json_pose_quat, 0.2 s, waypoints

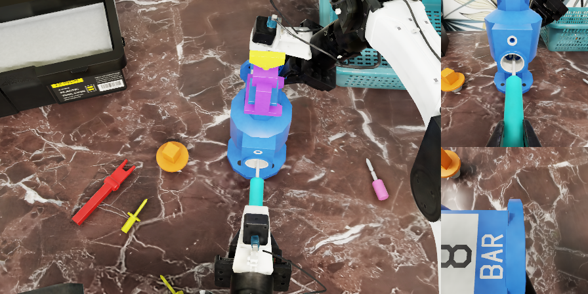R 470 -97 97, 4 56 -83, 99 -10 -2, 9. L 224 -42 95, 95 -8 -31, -8 -100 1, 19. Camera 7 -2 857, 41 1 -91, 0 -100 -1
{"right": {"position": [0.470, -0.097, 0.097], "rotation": [0.204, -0.713, -0.638, -0.210], "gripper": 0.009}, "left": {"position": [0.224, -0.042, 0.095], "rotation": [0.030, 0.810, -0.030, 0.585], "gripper": 0.019}}

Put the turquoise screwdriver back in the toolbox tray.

{"right": {"gripper": 0.000}, "left": {"position": [0.224, -0.039, 0.096], "rotation": [0.020, 0.805, -0.023, 0.592], "gripper": 0.000}}
